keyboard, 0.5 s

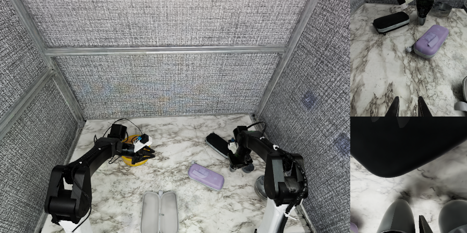R 315 828 438, -1 100 -2, 99 2 15, 22. L -104 721 447, 89 45 12, 14 -2 -99, 21. Camera 864, 0 72 69, 100 -1 0

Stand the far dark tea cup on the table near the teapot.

R> d1 r34 q1
